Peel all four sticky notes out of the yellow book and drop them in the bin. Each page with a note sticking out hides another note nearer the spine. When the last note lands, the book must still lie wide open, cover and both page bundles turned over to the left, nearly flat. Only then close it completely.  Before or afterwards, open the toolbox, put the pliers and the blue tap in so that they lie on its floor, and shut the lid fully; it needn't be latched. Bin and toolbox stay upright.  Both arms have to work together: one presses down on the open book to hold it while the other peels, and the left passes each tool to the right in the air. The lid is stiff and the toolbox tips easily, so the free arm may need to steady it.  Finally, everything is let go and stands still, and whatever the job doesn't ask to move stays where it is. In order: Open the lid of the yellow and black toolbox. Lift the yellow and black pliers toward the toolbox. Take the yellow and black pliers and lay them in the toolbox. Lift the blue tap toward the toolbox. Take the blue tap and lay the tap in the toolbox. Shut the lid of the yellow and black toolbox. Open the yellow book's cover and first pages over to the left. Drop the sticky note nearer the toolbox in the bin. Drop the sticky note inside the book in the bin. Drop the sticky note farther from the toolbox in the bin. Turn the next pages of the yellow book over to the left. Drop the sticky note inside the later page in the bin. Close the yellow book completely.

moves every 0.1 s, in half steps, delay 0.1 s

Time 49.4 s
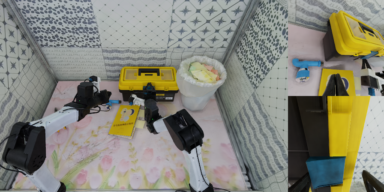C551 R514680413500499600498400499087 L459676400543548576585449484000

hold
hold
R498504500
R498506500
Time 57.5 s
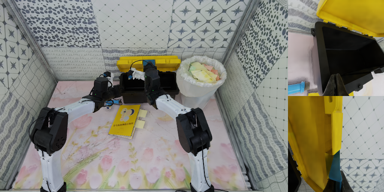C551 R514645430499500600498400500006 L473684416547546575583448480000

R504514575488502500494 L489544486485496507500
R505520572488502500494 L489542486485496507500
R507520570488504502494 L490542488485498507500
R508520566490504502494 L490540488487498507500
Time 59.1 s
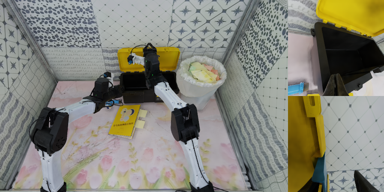C551 R513636447498493600501400493059 L473684416546545577583448480000

R505566503477504496500 L493540485485500507500
R505560503479502494500 L493540485485500507500
R501554504482502493500 L493540485485500507500
R500534476489500496500 L482512479486498513515
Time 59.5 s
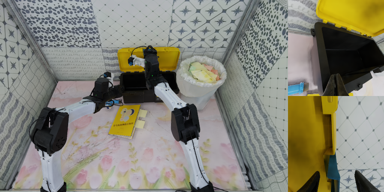C551 R514641447500499600501400499060 L473684416546545577583448480000

R498518447 L471484473489496518515
R500502447 L468482471487496519512
R496466436511500504500 L456462474490494522516
R493468430511500504500 L457434476498494521516
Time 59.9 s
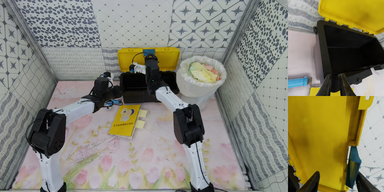C551 R516649441501508600497400508061 L472683413543550575586452483017

R493474440511500504500 L462432483501496518510
R486468448511490504500 L451416489510494510508
R483468454509482504500 L437416489511490506507
R482480448503474504500 L423404492516488501500
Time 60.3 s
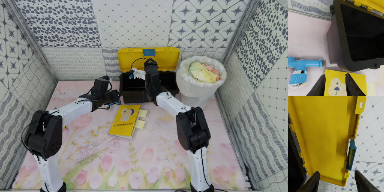C551 R515651431500510600496401510061 L464690406531568567593463494034

R479476463505476503500 L446388506526490495500
R475476462503472504500 L449386510528492495507
R472484458500470502500 L449394508526492495507
R470496449496466501500 L435404500522490496500
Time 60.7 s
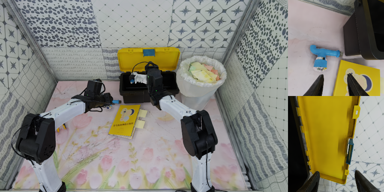C551 R515651424491512599496401512061 L453692400522574563595469503040

R473492462498472500500 L449398512526492495500
R472496460498470500495 L452400513526492495507
R472502456494468499495 L451402511524492498507
R472512446491466498500 L436410504520488498500
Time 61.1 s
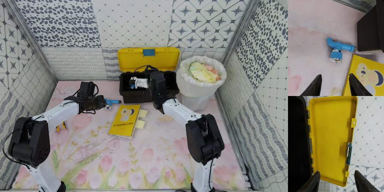C551 R512651417479516597494401515058 L443693395515579559596473511046

R476502460495472497500 L450406513526492497500
R478502459495472497500 L448410514526492499507
R477508455493468497500 L447414512524492500507
R476516448491464496500 L432418509521490502500
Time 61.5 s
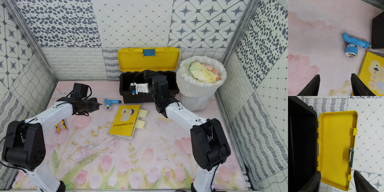C551 R510653410468520593492402519057 L432695389508584554596478520053

R480510459493472495500 L448414518524492500500
R476508458495470495495 L448416518525492501507
R475512454493468495495 L446422514523492502507
R475518444491464494500 L430426509521490504500
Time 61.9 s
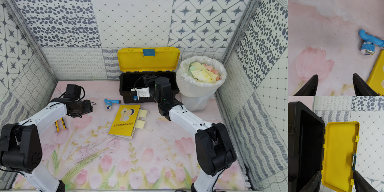C551 R508655403457525587489403523054 L422696384502588548595483527059

R480512457493470495500 L444422519525492503500
R479510455493470495500 L444424519525492503508
R477514451491468496500 L442426517523492506508
R477522441489464494500 L427432512521490506500
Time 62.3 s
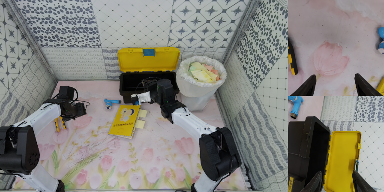C551 R506657397448530580485405526052 L412697379495591542593489535066

R479516453493470495500 L443428521525492505500
R481516451493470495495 L443430521523492506507
R478520447491468496495 L439432520524492508507
R478522439489464496500 L421436515520490510500
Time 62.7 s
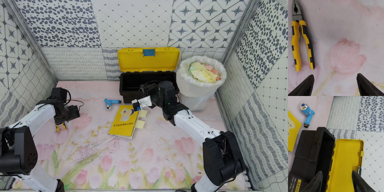C551 R504659390440535572480406528049 L403699374490593535591495541072

R481516453491470498500 L437434524524492510500
R480518449491468498500 L442446525524494510505
R479520443489466496500 L444458529524496510505
R478522439489464496500 L436468528522494510500
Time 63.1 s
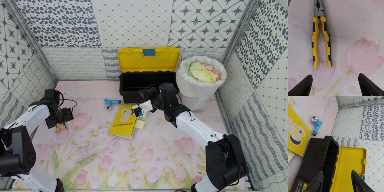C551 R502661383432539562476408531048 L393701369484595528588501547077

R483516450491470498500 L446462537526494509500
R487512466496478499500 L465470551530498509500
R490510478498484498500 L479476561532502506500
R493506485498488498500 L484480566534502506500
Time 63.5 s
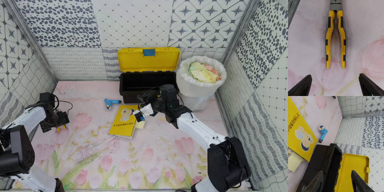C551 R501663377427542554472410532048 L387704365481595523587505550078

R494504489500488500500 L482474568534502506500
R494502491500490500500 L481466571536502506500
R493500493502490502500 L481462573536502506500
R495500495500492500500 L481462571536502506500
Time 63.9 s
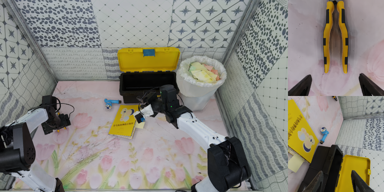C551 R500664376426543552470410532048 L387709364481596522587506549078

R495500497 L482462568536502506500
L482462568536500506500
L482458568536500506500
R499498504 L483452570536500506500
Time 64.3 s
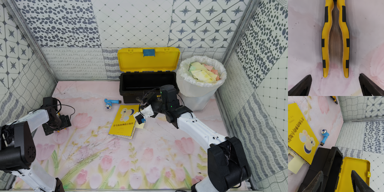C551 R500664375424543549469410531048 L387712365481596523587506549078

R499498504 L482448568536500506500
R499498504 L482446568535500504500
R499498504 L484446566533502504500
R499498504 L484446566533502504500
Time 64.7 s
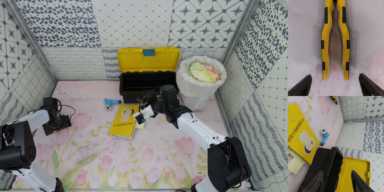C551 R500664375424543549469410531048 L387713365480595524587506549078

L485448564533502504500
L491450559529502503500
R500504502 L493454548525502503500
R500506502 L496464533519502503500
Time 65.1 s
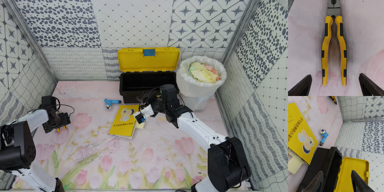C551 R500663376424542549470410530048 L385710370480593531587502550079

R500506502 L497478517511500502500
R500504502 L499494504
hold
L501506496
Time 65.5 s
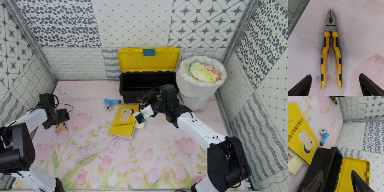C551 R500664376424543549469410531048 L385706374479590538587500549079

L501506496
L501504496
L501504496
L502504498
L502504498
L501504496
L502504498
L502504498
L491530496498500498496
L479554496
L480570500498500498495
L484580501
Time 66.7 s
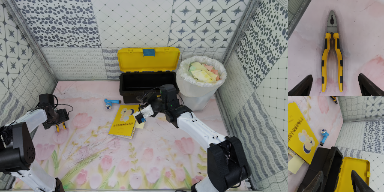C551 R500664376424543550469410531048 L383708374478590538586500550075

L495556505498504498460
L499530506502504500460
L499514504502504500474
L498514500502502500483
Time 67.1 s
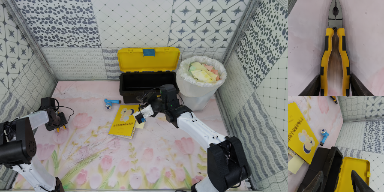C551 R500664376424543550469410531048 L382715374479591536586500550048

L498512500502502500483
L498514500502502500483
R504500497 L508484499500506498490
R506500497 L517454495499510496490
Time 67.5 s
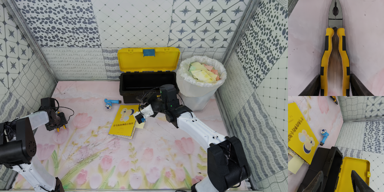C551 R500664376424543550469410531048 L382715375479590537587500550048

R507500495 L523436494497512494490
R507500495 L545418492499518492490
R505500495 L561404501505524493490
R505500493 L569396508509528492490
